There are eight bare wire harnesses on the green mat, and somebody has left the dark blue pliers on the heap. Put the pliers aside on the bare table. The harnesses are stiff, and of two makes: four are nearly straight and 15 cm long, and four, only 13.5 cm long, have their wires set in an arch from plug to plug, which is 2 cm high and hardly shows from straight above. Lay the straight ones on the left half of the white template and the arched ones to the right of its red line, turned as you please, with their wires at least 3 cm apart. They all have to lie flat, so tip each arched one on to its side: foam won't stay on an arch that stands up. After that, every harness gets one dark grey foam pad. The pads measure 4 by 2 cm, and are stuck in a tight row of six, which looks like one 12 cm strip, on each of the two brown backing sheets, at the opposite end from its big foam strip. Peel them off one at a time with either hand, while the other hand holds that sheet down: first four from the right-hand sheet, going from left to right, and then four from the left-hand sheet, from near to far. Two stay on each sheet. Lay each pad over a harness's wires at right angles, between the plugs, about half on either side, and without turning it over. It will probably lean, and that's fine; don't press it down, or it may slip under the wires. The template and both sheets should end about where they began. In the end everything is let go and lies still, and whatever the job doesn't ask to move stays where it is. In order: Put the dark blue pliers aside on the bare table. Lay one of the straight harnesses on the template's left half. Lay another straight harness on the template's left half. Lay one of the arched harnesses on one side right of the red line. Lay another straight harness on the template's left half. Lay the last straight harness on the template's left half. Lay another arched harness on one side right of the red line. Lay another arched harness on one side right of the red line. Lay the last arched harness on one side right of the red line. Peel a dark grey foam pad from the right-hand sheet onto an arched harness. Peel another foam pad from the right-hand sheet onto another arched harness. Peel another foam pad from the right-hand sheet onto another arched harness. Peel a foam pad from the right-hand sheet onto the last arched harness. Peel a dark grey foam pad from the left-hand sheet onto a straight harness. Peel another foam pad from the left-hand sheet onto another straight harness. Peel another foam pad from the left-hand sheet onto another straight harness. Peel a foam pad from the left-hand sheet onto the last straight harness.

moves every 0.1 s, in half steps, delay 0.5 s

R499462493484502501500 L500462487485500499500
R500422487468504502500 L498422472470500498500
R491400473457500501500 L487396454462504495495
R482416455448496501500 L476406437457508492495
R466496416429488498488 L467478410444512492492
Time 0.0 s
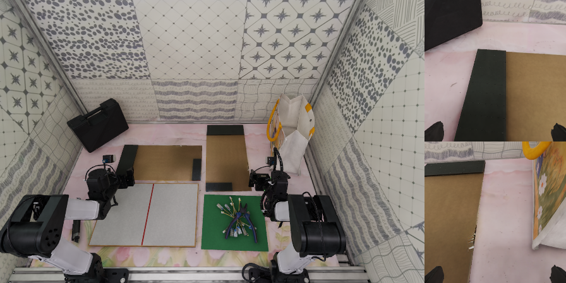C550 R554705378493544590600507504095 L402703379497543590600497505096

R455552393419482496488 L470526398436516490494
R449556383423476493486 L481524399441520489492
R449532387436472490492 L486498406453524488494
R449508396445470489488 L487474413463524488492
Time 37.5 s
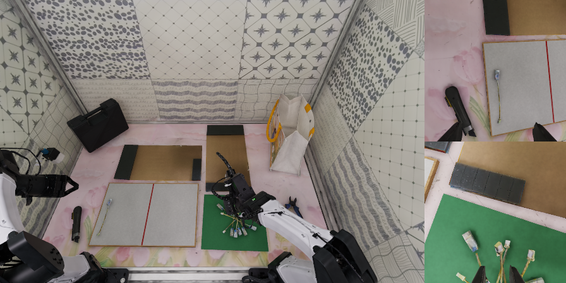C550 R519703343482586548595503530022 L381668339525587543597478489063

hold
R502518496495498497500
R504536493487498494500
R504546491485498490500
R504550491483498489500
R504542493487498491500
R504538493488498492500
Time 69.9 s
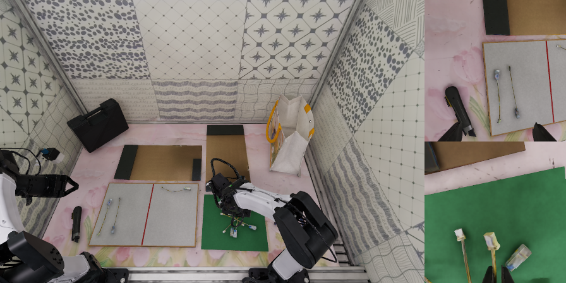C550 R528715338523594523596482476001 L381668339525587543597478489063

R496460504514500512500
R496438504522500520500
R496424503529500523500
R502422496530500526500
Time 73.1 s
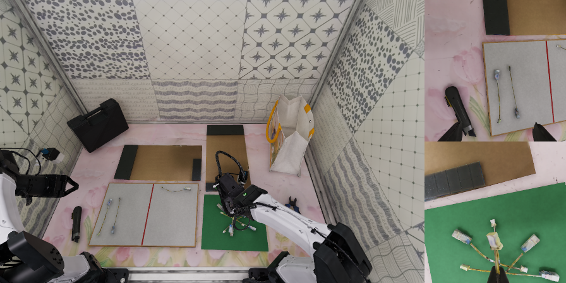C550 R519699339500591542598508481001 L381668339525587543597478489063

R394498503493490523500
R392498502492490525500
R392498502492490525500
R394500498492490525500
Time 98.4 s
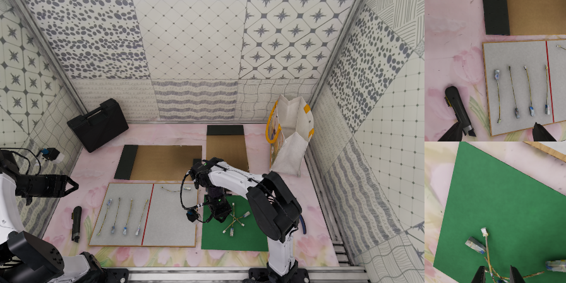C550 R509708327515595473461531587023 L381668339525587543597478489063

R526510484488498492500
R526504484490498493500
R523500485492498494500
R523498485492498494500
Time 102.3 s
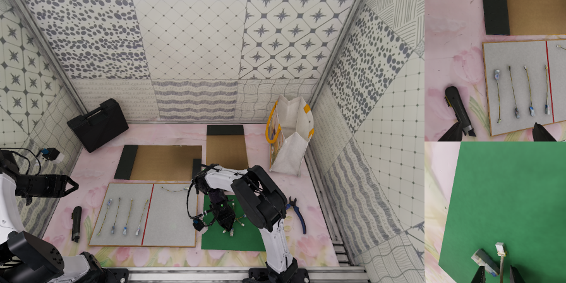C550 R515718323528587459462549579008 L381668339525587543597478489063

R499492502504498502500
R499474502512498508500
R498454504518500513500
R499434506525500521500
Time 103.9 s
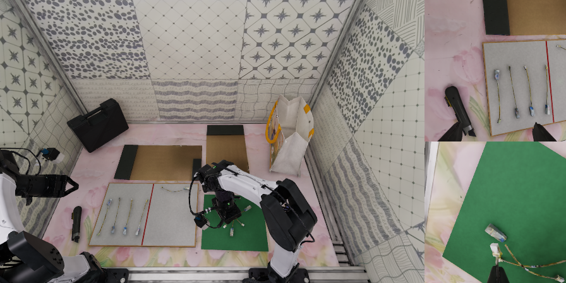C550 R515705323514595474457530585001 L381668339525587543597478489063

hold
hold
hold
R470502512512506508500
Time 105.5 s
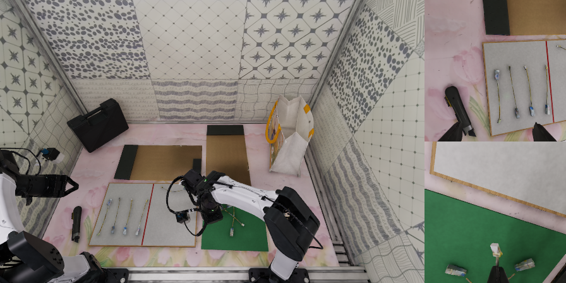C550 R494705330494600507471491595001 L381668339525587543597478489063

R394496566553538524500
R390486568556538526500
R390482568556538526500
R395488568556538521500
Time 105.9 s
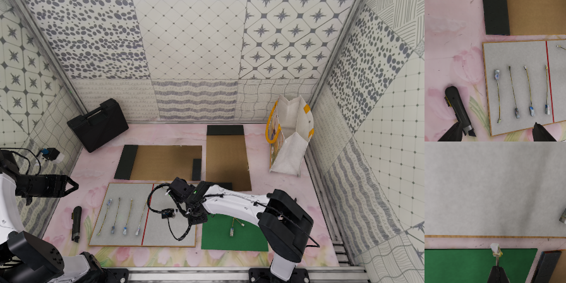C550 R481706334488595530485468594001 L381668339525587543597478489063

R402492563554538518500
R430492550542530514500
R448504541532524512500
R462510537525518508500
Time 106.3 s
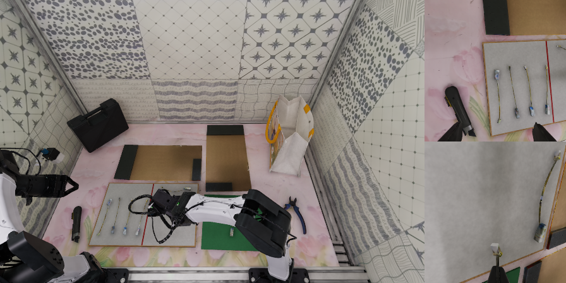C550 R467708340490585552500447585001 L381668339525587543597478489063

R460518536520514505500
R464520527516510504500
R472520520513508502500
R477518515510506503500
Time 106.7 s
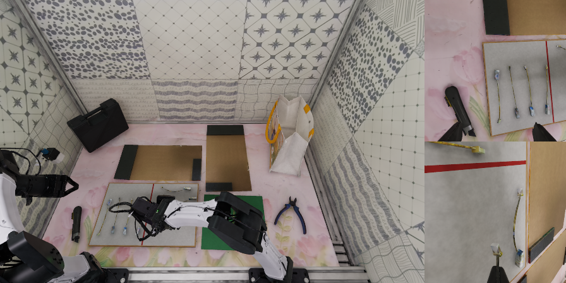C550 R456709345495573568511433573001 L381668339525587543597478489063

R480518513508504502500
R483522512507504499500
R484518510506504501500
R484518510506504501500
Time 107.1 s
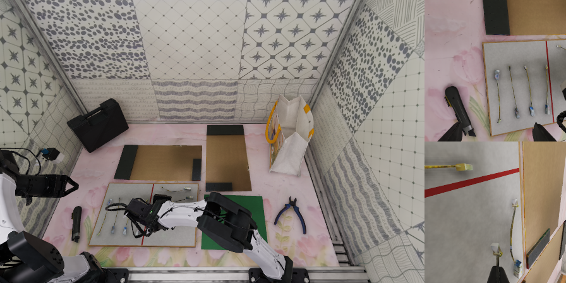C550 R453713348498569572514429569001 L381668339525587543597478489063

R487518509506502501500
R487520509506502501500
R487516509506502501500
R487512509506502501500
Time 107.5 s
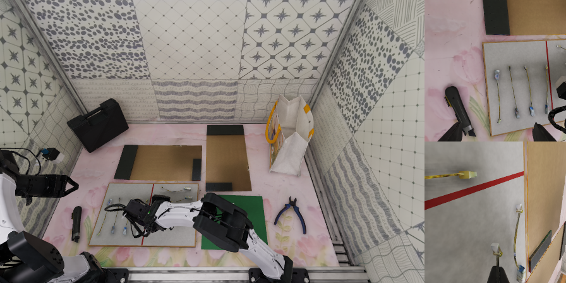C550 R452715349500569572513428569001 L381668339525587543597478489063

R487508509507502504500
R487506509507502504500
R487506509507502504500
R487506509507502504500
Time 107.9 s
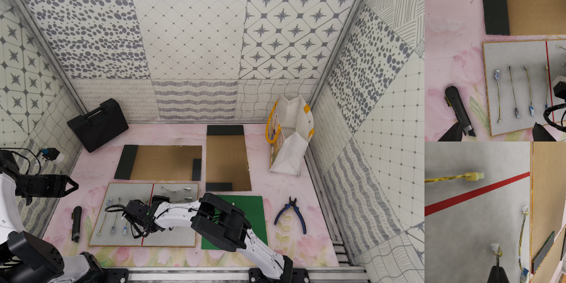C550 R452717349501570572513429569001 L381668339525587543597478489063

R487506509507502504500
R488502505505502503500
R491500504
R495500502
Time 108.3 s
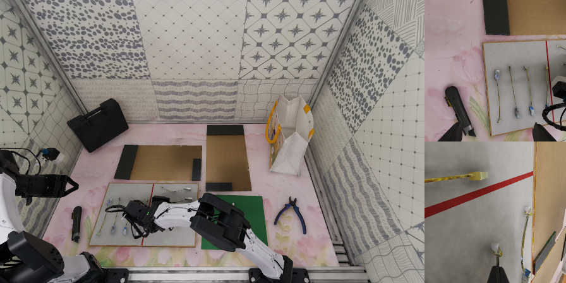C550 R452717349501570572512429569001 L381668339525587543597478489063

hold
hold
hold
R501502498500500500514
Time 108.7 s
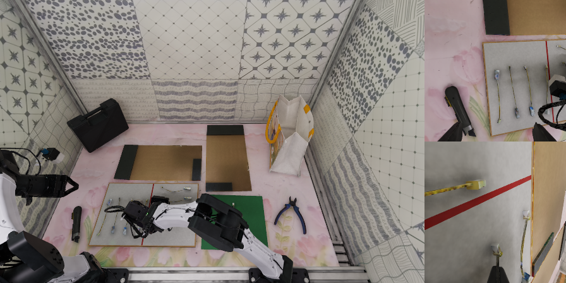C550 R450718350501567574513426566001 L381668339525587543597478489063

R501502498500500500509
R501502498500500500506
hold
hold
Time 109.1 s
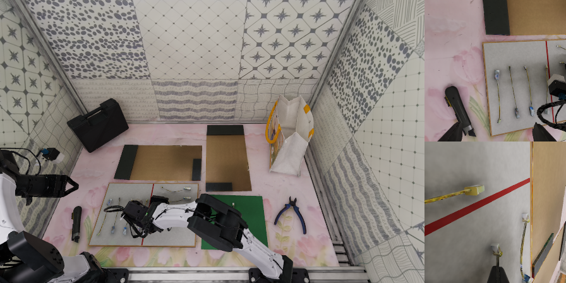C550 R450718350501567574514426566001 L381668339525587543597478489063

hold
hold
R503498486
R503496472
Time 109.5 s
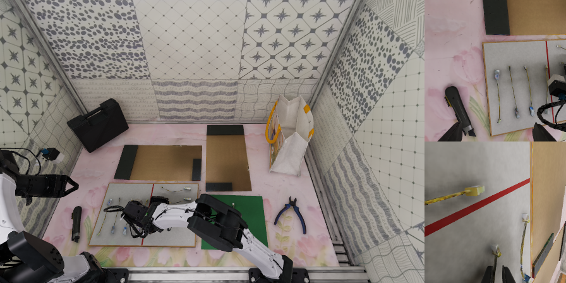C550 R450718350501567574514426566010 L381668339525587543597478489063

R510468462
R521440461
R554414471494496495500
R580386482492492498500
R589400488481480497500
R580430488471468495500
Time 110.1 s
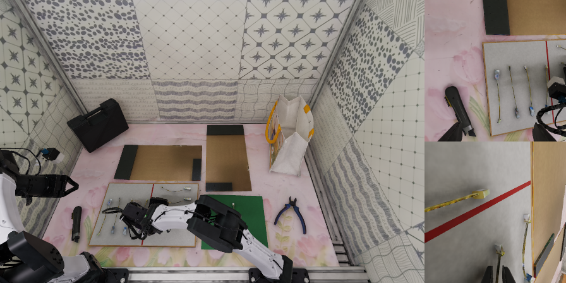C550 R448718347500567574515426566010 L381668339525587543597478489063

R573472492465460489500
R566498488461454485500
R556504481461450485500
R549498478461446485500
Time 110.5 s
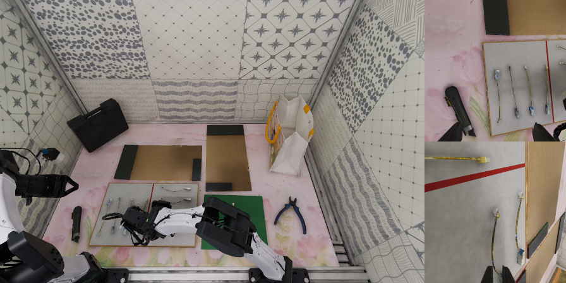C550 R457706342498569573511428569010 L381668339525587543597478489063

R551494474461446485505
R557496470461446483505
R565500468461446479500
R569502465461446476500
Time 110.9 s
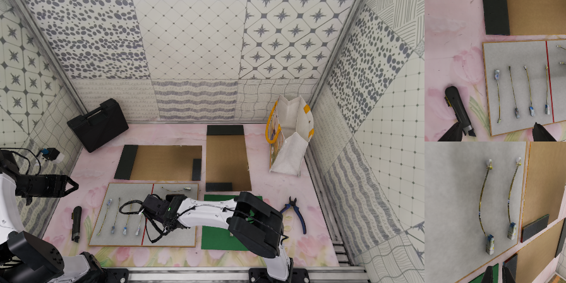C550 R469704342493580559495440580010 L381668339525587543597478489063

R571500464461446474500
R575500461461448471500
R576496460463448471500
R576492460463448471500
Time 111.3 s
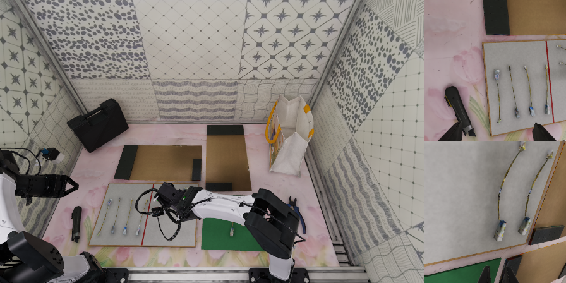C550 R476704341489588546476453585014 L381668339525587543597478489063

R574486463465448471505
R575484466468450471505
R578486465470450467500
R581488462469452464500
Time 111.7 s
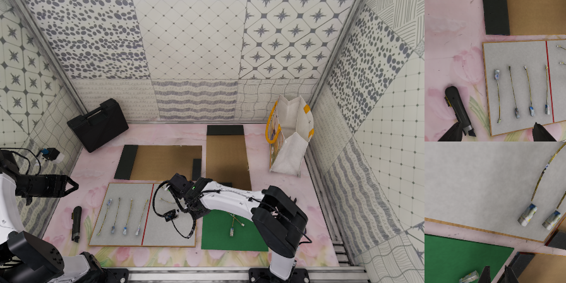C550 R486706339495595530453471584014 L381668339525587543597478489063

R586490462472454462500
R590494467473454460500
R584496470477460462500
R577500471478468464500
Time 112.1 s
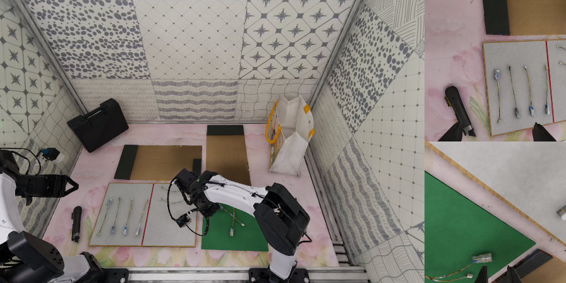C550 R497706337506598517432492573018 L381668339525587543597478489063

R573504469479472465500
R571506469478476467500
R567512469478480467505
R560518469478484469505
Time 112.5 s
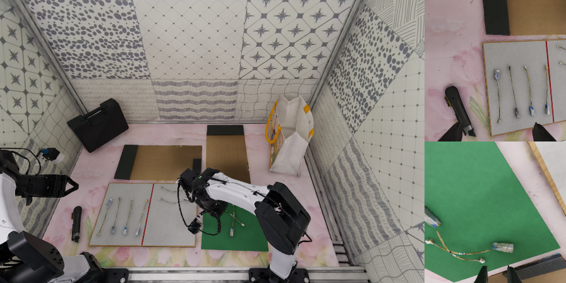C550 R505705335519598511419509558018 L381668339525587543597478489063

R550514471478490476500
R547514472478490478500
R546510471479492479500
R546512471479492479500
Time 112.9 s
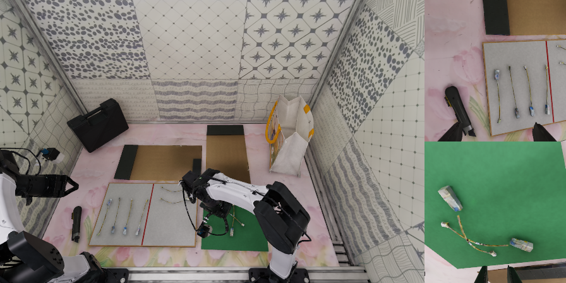C550 R510706334528595511415519549019 L381668339525587543597478489063

R544508470480494481500
R541506471480496481500
R538504472479496483500
R537508471478496482500
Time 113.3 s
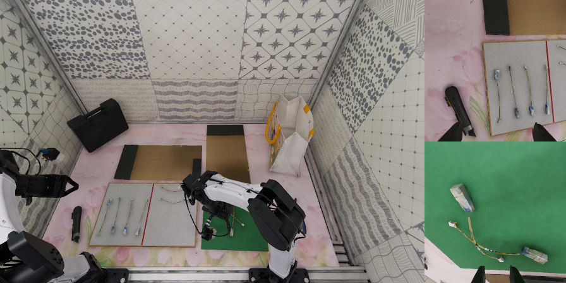C550 R513709334535593509415527544023 L381668339525587543597478489063

R537508471478498482500
R536502473481498484500
R533496474482498487500
R532490476483498489500
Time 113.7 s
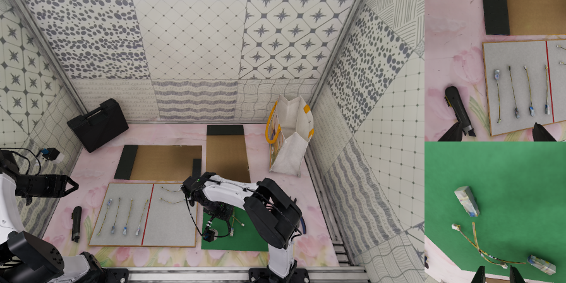C550 R514711333539592508415532543023 L381668339525587543597478489063

R532490476483498489500
R532490476483498489500
R532490476483498489500
R528492476485498490500
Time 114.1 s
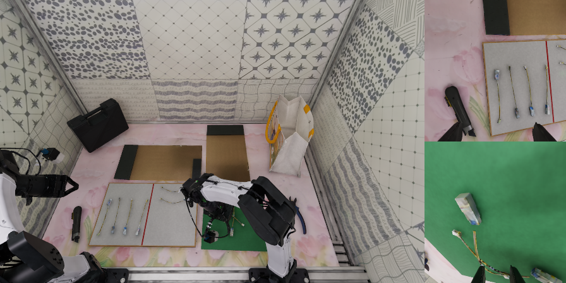C550 R515714332541591506416536541023 L381668339525587543597478489063

R521494479488498492500
R513496482491500496500
R507496490
R503498495
hold
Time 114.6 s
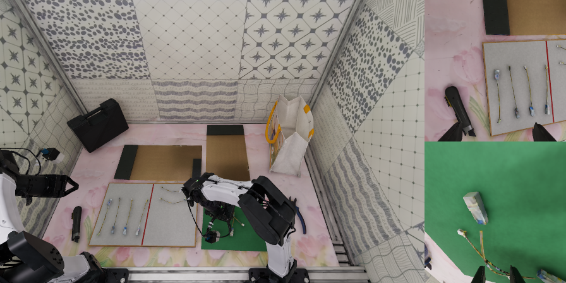C550 R517713332544590503417539540023 L381668339525587543597478489063

hold
hold
R496498503
R496498503
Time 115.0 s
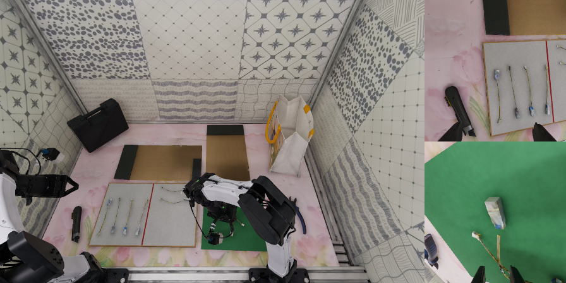C550 R519713330547588500418543537023 L381668339525587543597478489063

R496498503
R496498503
R496498503
R496498503
R500506500501500498500
R503514499498500495500
R506522496496498491500
R509530496492498489500
R510536494489498486500
R511540492489498486500
R509530496492498489477
R505520498495498493477
R503516499498498495493
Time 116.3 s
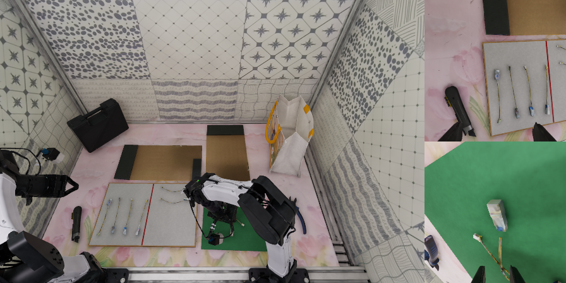C550 R520713329548588498419545537023 L381668339525587543597478489063

R502514501498498495500
R502514501
R503514499
R502496501504498502500
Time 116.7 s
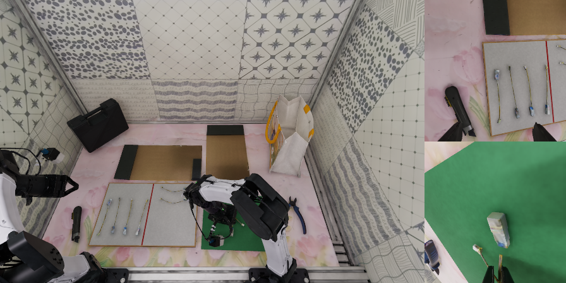C550 R521717328551586495421550535001 L381668339525587543597478489063

R502478501509498509500
R501458503514498516500
R501438503520498523500
R495420506527498531500
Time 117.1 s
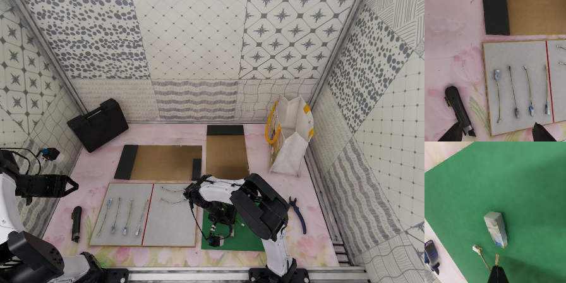C550 R521717328552585495421550535001 L381668339525587543597478489063

R495414506529498532500
R496440504520498523500
R498468504512498512500
R502490501
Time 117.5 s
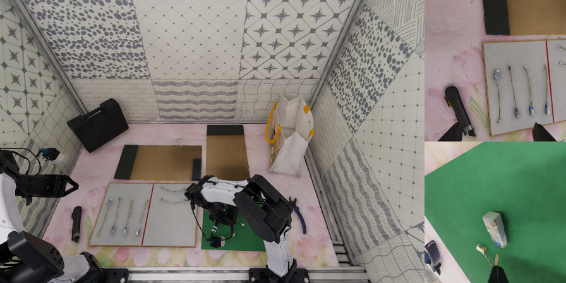C550 R521713328548588498419545537000 L381668339525587543597478489063

R503496499
R500494500
R500494500
R499494502
